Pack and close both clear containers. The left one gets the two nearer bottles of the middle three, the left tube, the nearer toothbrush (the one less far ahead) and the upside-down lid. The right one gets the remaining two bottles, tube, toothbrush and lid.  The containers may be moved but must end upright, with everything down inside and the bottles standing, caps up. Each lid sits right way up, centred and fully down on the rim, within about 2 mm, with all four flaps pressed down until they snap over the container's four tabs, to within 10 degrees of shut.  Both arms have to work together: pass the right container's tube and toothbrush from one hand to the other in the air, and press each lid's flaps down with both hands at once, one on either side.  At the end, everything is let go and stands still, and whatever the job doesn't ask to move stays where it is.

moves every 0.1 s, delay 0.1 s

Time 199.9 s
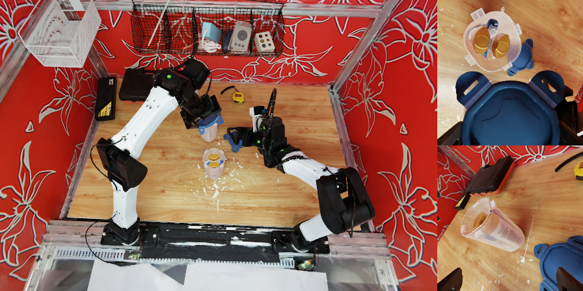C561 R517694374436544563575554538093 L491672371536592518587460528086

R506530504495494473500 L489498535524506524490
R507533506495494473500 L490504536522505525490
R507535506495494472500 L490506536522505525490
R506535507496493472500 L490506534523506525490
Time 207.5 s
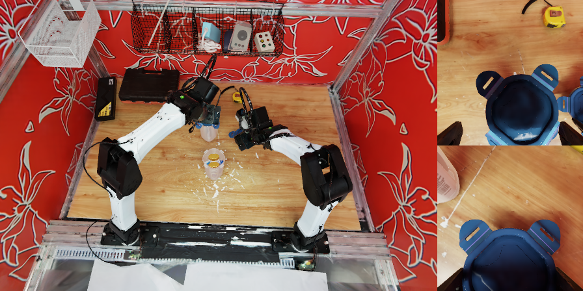C561 R528714379472583548582495557086 L485684386511583555599497485092

R507457474501479500490 L502473507512521488500
R505460474501480500490 L501478505510519489500
R499455472501480501490 L499477506511519489500
R493451471501479502490 L500474506513521488500
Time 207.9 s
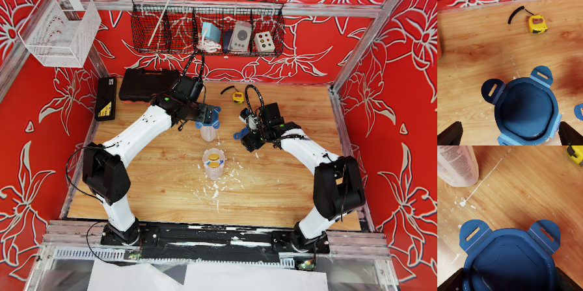C561 R532705373466584543572493569086 L482681387526579556595491469092

R491453472501481503490 L501476504512519489500
R486453470500480504490 L500475503513520489500
R483455466499479504490 L502474503514521488500
R482459468499481504490 L502476502513520489500
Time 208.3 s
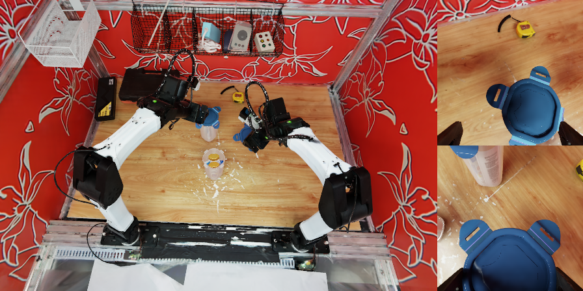C561 R530695367460584538560493579086 L479680388540573556588487454092

R477459464499480504490 L501476502513520489500
R473459461498479504490 L502476501514521489500
R474461464498481505490 L502478499513520489500
R472463464498481505490 L502479498514521489500
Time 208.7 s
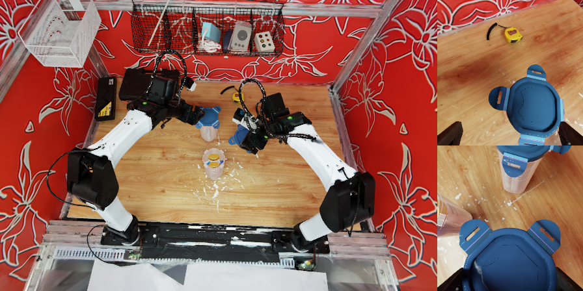C561 R524686360453584529547495588086 L477680389553566552579484441092

R470467463498480505490 L503479497515522488500
R471470465498482504490 L503479497515520489500
R466476466498481504490 L503479497515520488477
R464483468497481503490 L503479497516522488477
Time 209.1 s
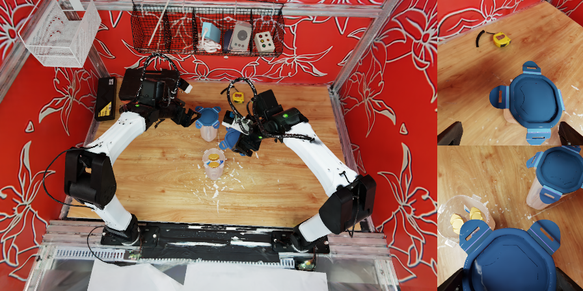C561 R515679353448583521532496595086 L475681389566559547567483428087

R466489471496482502490 L504481496514520489488
R465496474496482501490 L503486496514522488500
R465500475497483501490 L503493495514524488500
R474498480498486502490 L503497496510520490500
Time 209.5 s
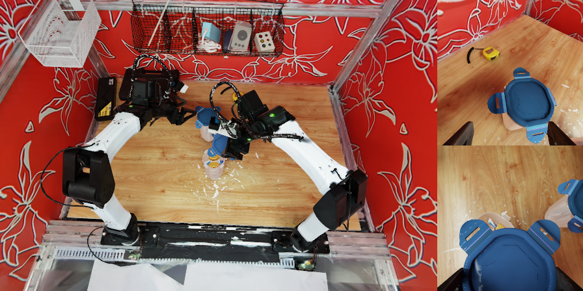C561 R504678347446583511516498599086 L474678389578547542553486417070

R480500483498487502490 L503500495510521489500
R484500488499488503490 L504498493512523488500
R487504491499490503490 L503498493513526486500
R490508491499492503490 L502499494514527486500
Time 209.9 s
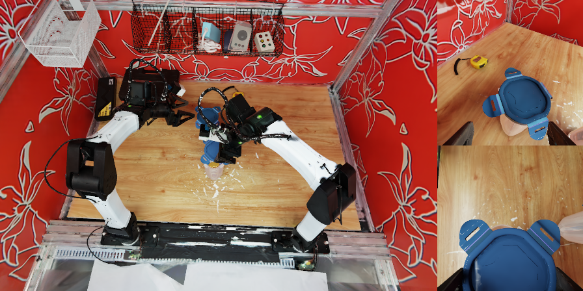C561 R498682344447584504506499600086 L473681388587538530537489408070

R492508492499494504490 L506496494515527486500
R495509492499495504490 L508490494514525486500
R494506493499496504490 L508489492512522487500
R494500493500496504490 L505488492508516489500
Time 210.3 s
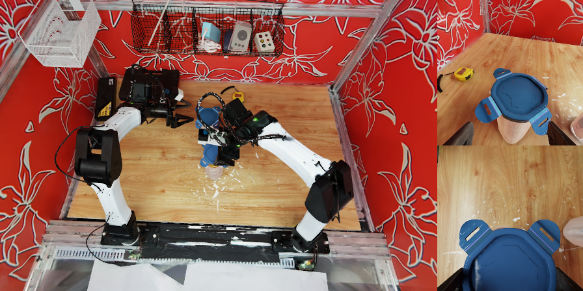C561 R497688344447585502503500600086 L475685388595527514516496401070

R494497494500496504490 L504491492505511491500
R495497493499496504490 L505493493502507493500
R495498492499496504490 L506495495501505494500
R496499492499496503490 L508498496500505495500
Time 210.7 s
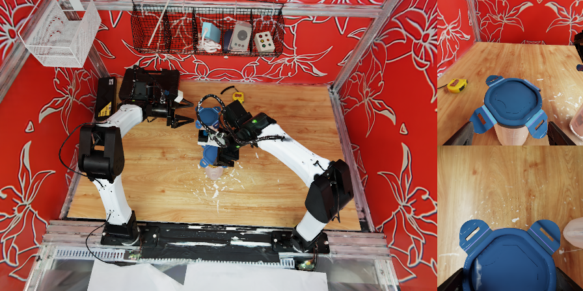C561 R497689344446584503503499600086 L476684387597523508507501400070

R496498492499496503490 L507500496499504495500
R496495492499496503490 L506500496498504495500
R496495492499496503490 L505500495498504495500
R496495492498496503490 L504499496497504495500
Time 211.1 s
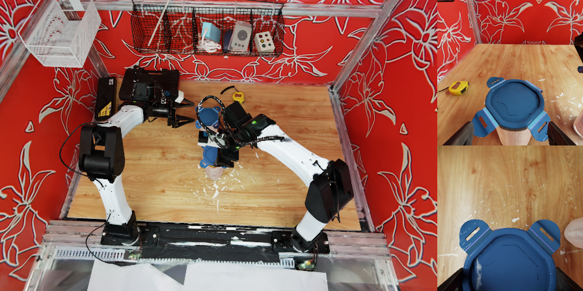C561 R497690344446584503503499600086 L476684388597522508507504400070

R496495491498496503490 L503499495497504495500
R496495491498496503490 L503499495497504496500
R497495492498497503490 L503499495497503496500
R498496494499498502490 L502498496498502497500
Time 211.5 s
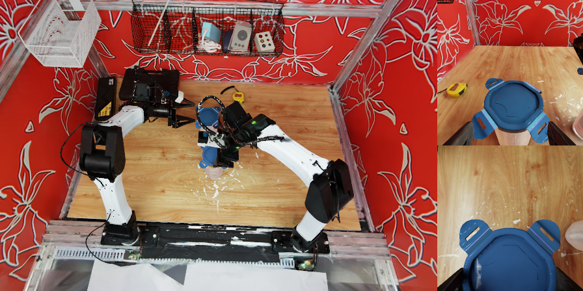C561 R496690344445583501501499600086 L477684387598520506506502400070

R500497495 L501498498
R501497497
R501497498
R501496499
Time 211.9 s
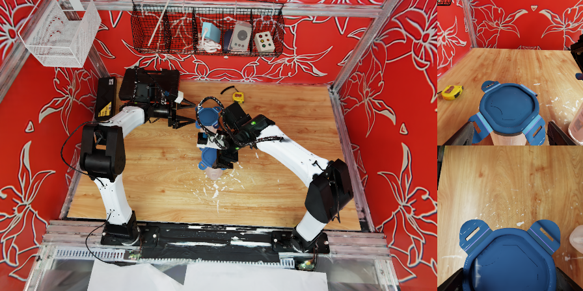C561 R495690343444583499500501600086 L477684387598517504504500400070

R501496500
R501496500
R501497500
R501498500
hold
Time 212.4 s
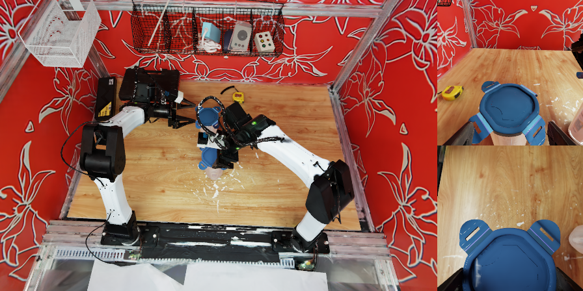C561 R496689342444583500500500600086 L477684387598517504504501400070

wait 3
R500503500
R500506499500500498490
R500507499
R500507500
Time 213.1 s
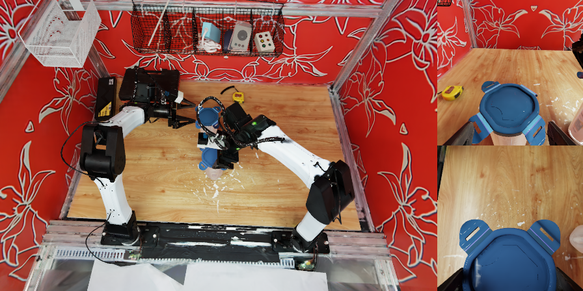C561 R495689342444583499499500600086 L477684387598517504504501400070

R501508502
R501509503
R500509504
R499507505
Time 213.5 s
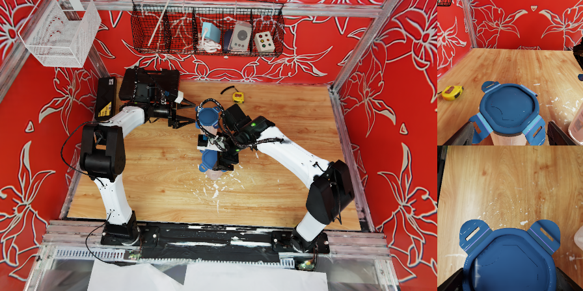C561 R496691341445583498499502600086 L477684387598517504504501400070

R499504505
R499504505
R500504505
R500504504
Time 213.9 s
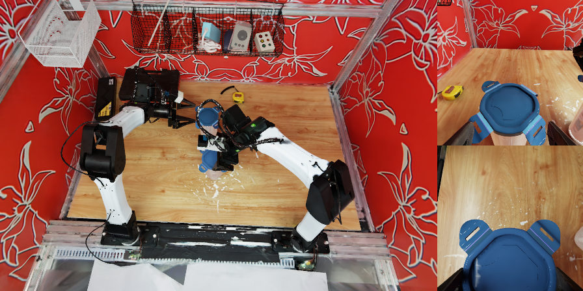C561 R496691341444583498499501600086 L477684387598517504504501400070

R500504504
R500503503
R501503502
R501503502
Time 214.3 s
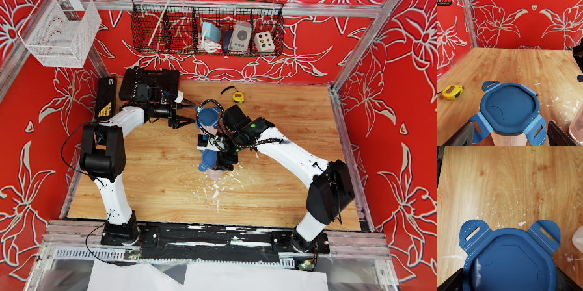C561 R495691342444583499499500600086 L477684387598518504504501400070

R501503501
R501503501
R501503501
R501503501
R501503501
R501503501
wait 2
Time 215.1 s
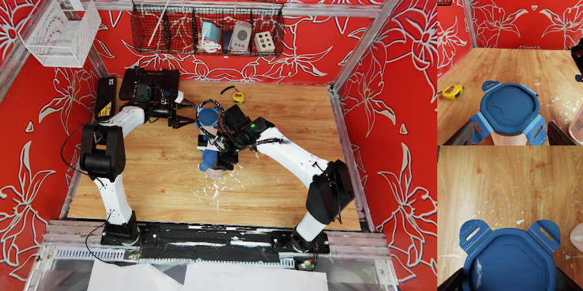C561 R496692342445584501500499600086 L477684387598518504504501400070

hold
hold
hold
hold
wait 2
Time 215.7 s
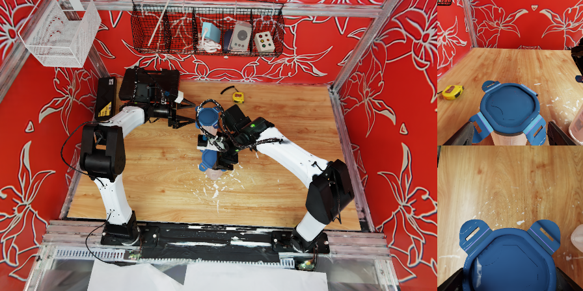C561 R496692342445583500499499600086 L477684387598518504504501400070

hold
hold
hold
R501500499499500500514
R501500499499500500509
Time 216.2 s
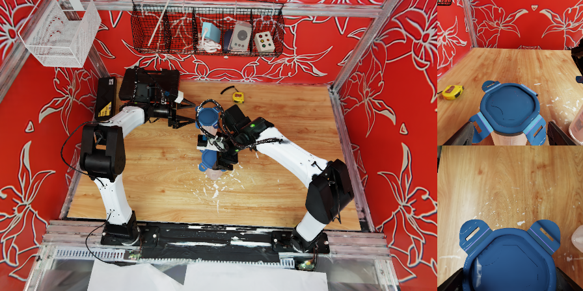C561 R495692342445583500499500600087 L477684387598518504504501400070

R500500499499500500507
R499497499
R499495500
R499495500
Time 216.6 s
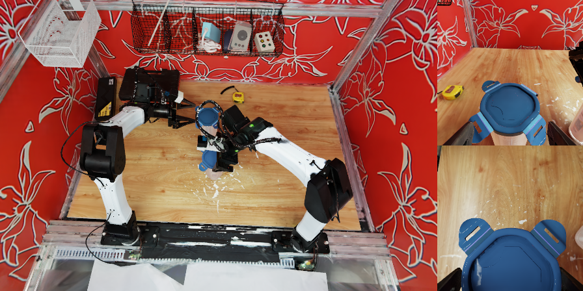C561 R496693342446584499499501600093 L477684387598518504504501400070

R499488500
R499480500
R499469500
R499463500
R501465505501500505500
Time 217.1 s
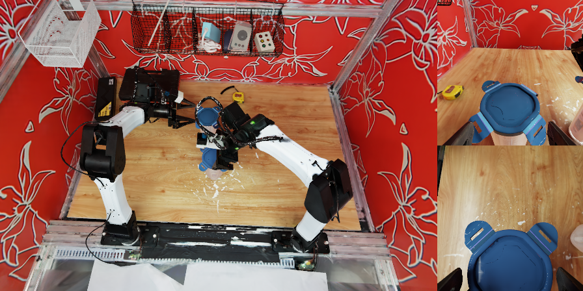C561 R495688342445584499499500600093 L477684387598518504504501400070

R504471510499499509500
R507476522498499513500
R507476532499498516500
R503479532500497516500
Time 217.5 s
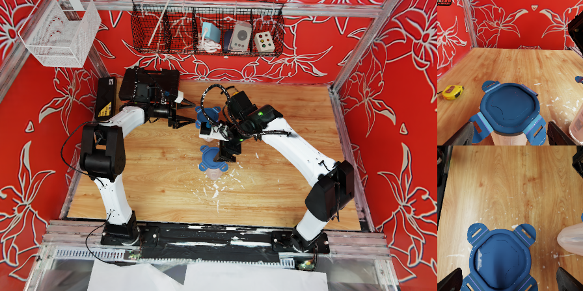C561 R497679347439579501501500600093 L477684387598518504504501400070

R502483532499496518477
R503485532499495521477
R502485529500496520487
R503488532501496523500
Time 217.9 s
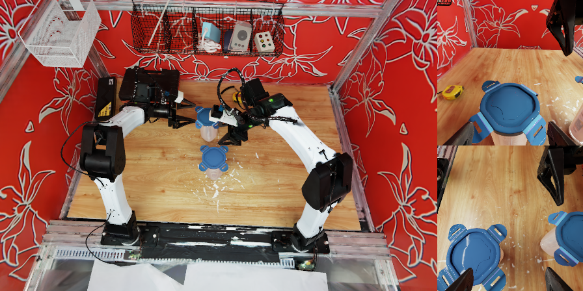C561 R501676359428569500502503600071 L477684387598518504504501400070

R501491534501495526500
R500496540502495528500
R501502544502495527500
R498500536504495523500
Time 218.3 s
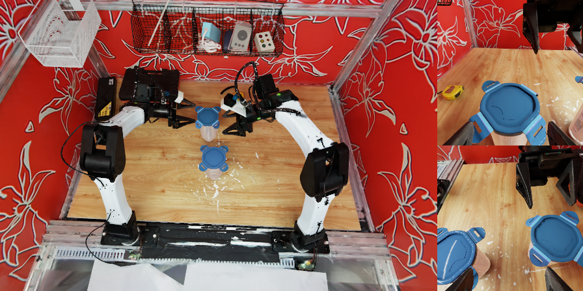C561 R504678370415552498501506600071 L477684387598518504504501400070

R495499532505495522500
R494495528506495521500
R494495528506496520500
R497496524504497516500
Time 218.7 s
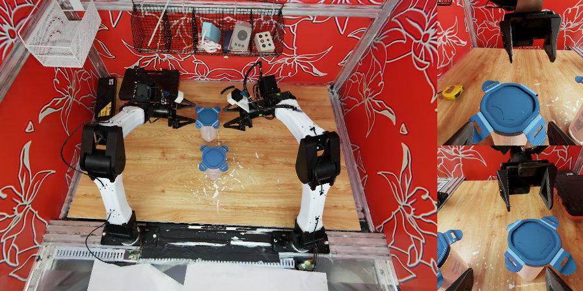C561 R504682379407536496498504600071 L477684387598518504504501400070

R496497519503498514500
R494497515503498513500
R494498512503498513500
R495503510501498511500
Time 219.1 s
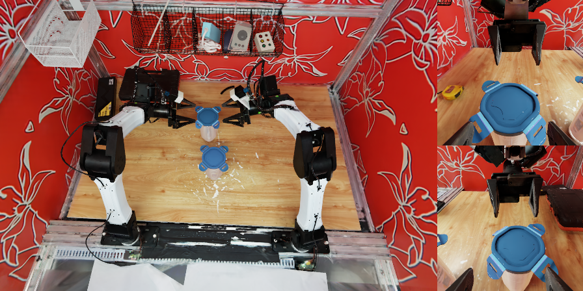C561 R503682385403525496497501600071 L477684387598518504504501400070

R494506507500498508500
R494505505501499505500
R493505502501499503500
R493506501
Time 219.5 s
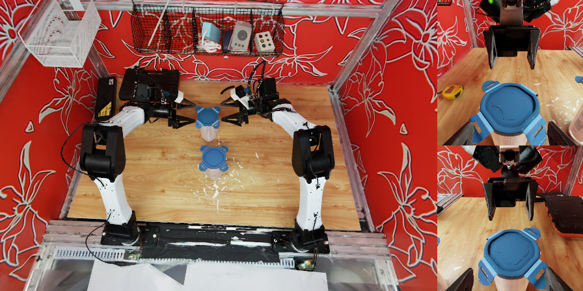C561 R502683387402519496496500600071 L477684387598518504504501400070

R494505501
R495507499
R496507498
R496507498
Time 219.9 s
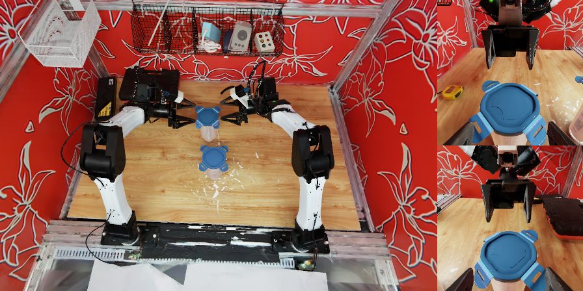C561 R501683388402518497497499600071 L477684387598518504504501400070

R497507498
R497507498
R497506498
R498504499
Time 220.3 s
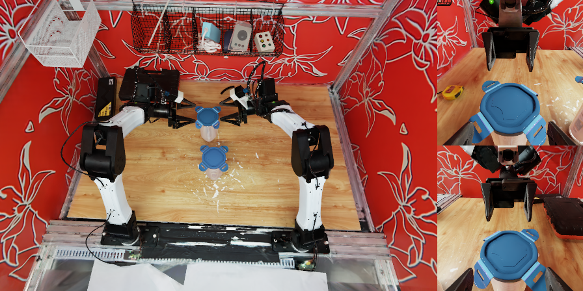C561 R501684388402518497497499600071 L477684387598518504504501400070

hold
hold
hold
hold
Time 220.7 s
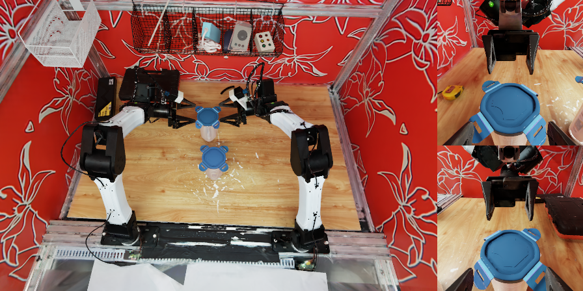C561 R500685388402517496496500600071 L477684387598518504504501400070

hold
R500502501500502500500 L501504499500502500500
R499505503501504500500 L501508498500505500500
R499509502501505500500 L502512500500505500500
R498507502502505500500 L502516500499505500500
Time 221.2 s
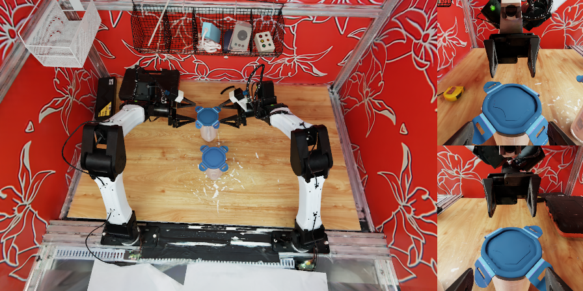C561 R500687387402517496496502600071 L478684388598518503503503400070

R498505503503504500500 L502517496498504499500
R498503504504503500500 L501515497498503499500
R499503505504503499500 L502514496499502498500
R499507505503503499500 L502513496499502498500
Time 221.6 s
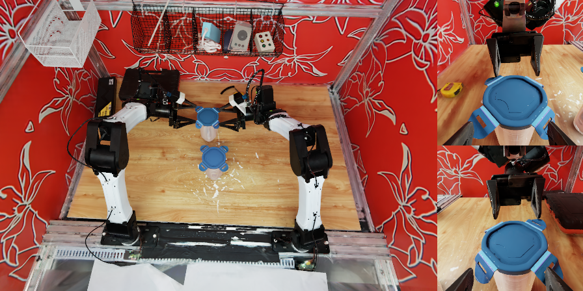C561 R500691386401516497498502600071 L478688389598520501501502400070

R499507505502502499500 L502511496499502498500
R499509505502502498500 L502514495498502498500
R499510505501502498500 L502516494497502498500
R499509504502503498500 L502516494497502498500
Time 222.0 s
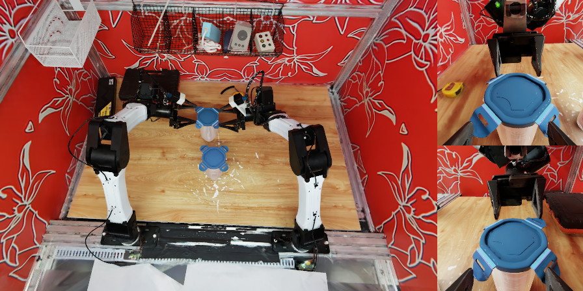C561 R500692386401516497498501600071 L478690389598519502501504400070

R499509504502503498493 L502517493496502498493
R499510504501502498493 L502517492496502498493
R499510504501502498495 L502516492496502498495
R499508504501502498500 L502513492496502498500
